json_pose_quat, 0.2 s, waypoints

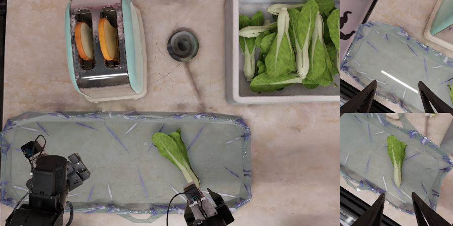R 178 -44 124, 46 26 -85, 51 -86 1, 56. L 261 308 145, 34 20 -92, 51 -86 0, 88. Camera 366 10 953, 4 3 -100, 0 -100 -3
{"right": {"position": [0.178, -0.044, 0.124], "rotation": [0.067, -0.928, -0.254, -0.264], "gripper": 0.056}, "left": {"position": [0.261, 0.308, 0.145], "rotation": [0.055, -0.945, -0.256, -0.196], "gripper": 0.088}}

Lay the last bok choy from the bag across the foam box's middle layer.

{"right": {"position": [0.195, -0.026, 0.110], "rotation": [0.087, -0.919, -0.264, -0.278], "gripper": 0.057}, "left": {"gripper": 0.089}}
